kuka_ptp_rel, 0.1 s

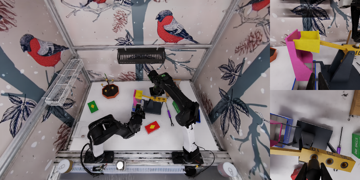R joints 29 123 130 -87 6 19, 399 -106 199, 22 0 -98, 14 -99 3, 21. L joints -58 107 37 64 -49 -5, 328 18 152, 99 -15 -6, -15 -99 0, 5. Camera -121 34 899, 64 2 -77, 1 -100 -2

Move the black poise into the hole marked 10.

R: GRIP(9.2)
L: GRIP(4.3)
